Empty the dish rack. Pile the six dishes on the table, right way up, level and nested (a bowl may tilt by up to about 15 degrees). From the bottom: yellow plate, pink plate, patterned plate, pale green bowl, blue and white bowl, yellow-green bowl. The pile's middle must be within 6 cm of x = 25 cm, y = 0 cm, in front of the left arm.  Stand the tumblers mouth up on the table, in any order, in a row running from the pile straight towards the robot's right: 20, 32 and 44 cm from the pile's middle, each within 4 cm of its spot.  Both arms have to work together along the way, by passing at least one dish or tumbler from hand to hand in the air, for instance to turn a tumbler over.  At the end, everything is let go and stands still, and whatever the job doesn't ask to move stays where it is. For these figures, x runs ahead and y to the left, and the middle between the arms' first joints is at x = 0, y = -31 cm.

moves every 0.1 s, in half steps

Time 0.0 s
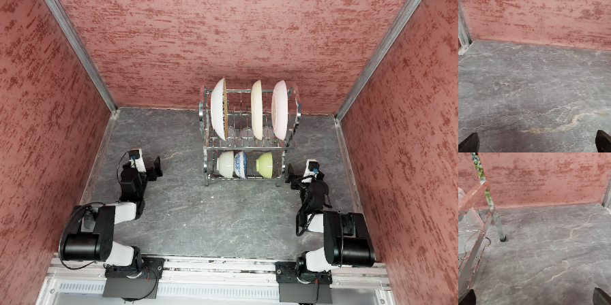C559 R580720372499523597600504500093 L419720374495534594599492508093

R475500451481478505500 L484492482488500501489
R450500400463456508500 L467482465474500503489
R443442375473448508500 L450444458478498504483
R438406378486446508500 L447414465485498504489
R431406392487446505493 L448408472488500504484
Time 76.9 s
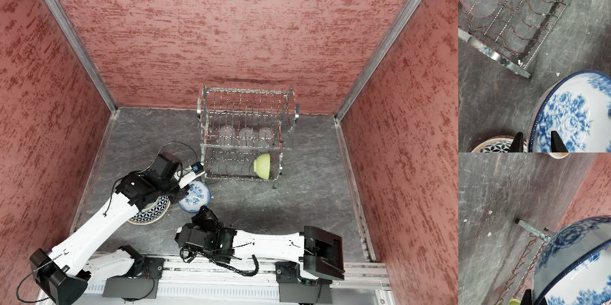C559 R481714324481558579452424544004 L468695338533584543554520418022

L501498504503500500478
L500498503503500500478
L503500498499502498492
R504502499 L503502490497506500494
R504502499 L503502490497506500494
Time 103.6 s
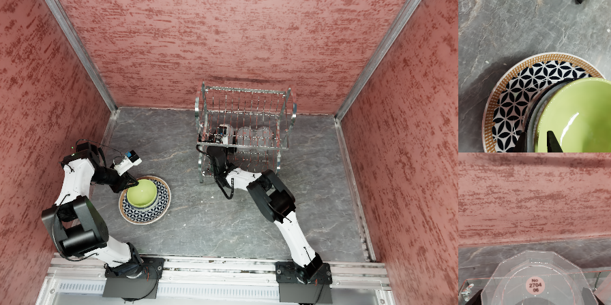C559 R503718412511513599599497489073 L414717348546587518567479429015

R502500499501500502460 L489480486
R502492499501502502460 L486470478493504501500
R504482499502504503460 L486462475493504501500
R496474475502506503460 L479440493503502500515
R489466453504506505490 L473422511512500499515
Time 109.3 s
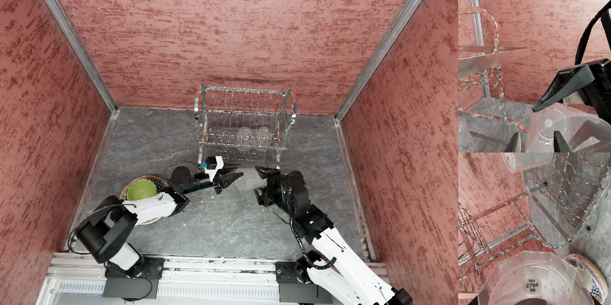C559 R524691344446538575493587451071 L513679344596488526526495403024

L504528512496496508495
L504530512496498508500
L504530512498498507500
L504528512498498507500
L503524508497498505478
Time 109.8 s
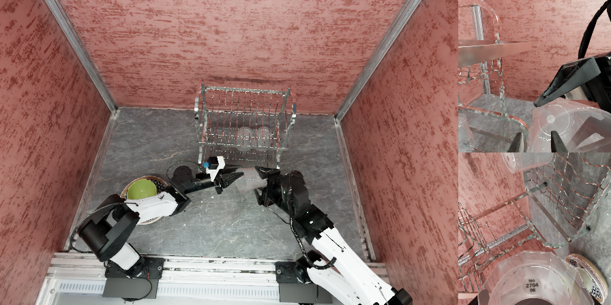C559 R524691344446538575493587451071 L514682345596491527527495404014

L501512504498498504478
L502504499500500500493
L502504499498500501495
L502504499498500501495
L502504499498500501495
R500500500500500500523 L502504499
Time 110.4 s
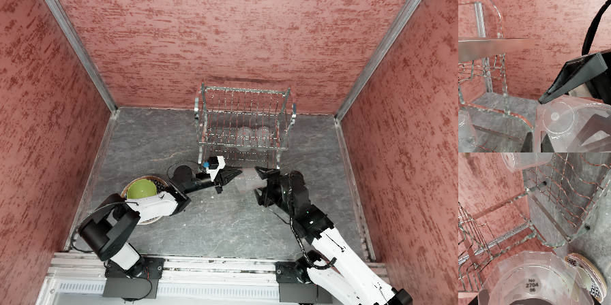C559 R524691344446538575493587451071 L514682345596491528527496404006

R500502500500500500523 L502504499
R500502500500500500521
R502508499 L497494500
R500510497 L496492501
R500508497 L497492500
R517514502499494496500 L479492493500502497495
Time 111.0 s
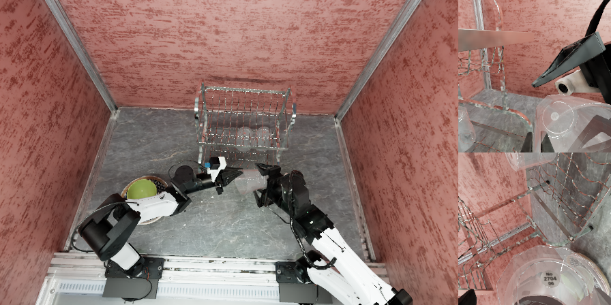C559 R524690344445536575493588453092 L514684345596493527527494404006

R533518507502490493500 L463490486497502500495
R569528527511502479500 L448522482485500514495
R592532543519512465500 L437552481473498527495
R556526543528508445500 L399566475458488540495
R516522536535500427500 L361576469449478552495
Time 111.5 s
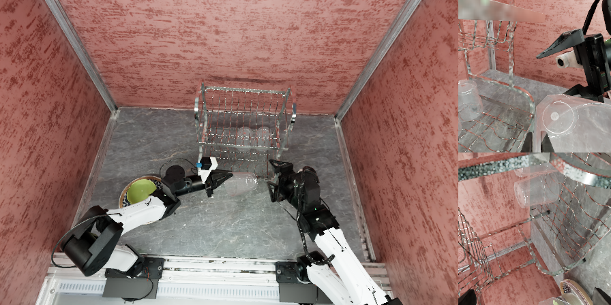C559 R537694351456538581506592460092 L502688344594508533534486407006

R481520530538494415500 L332566464449470558495
R480520533541500410500 L324562460447468559495
R491514537547506407500 L323574471440460562495
R496512541549510406500 L321574485437452562495
R499510541549512406495 L343566493437444559495
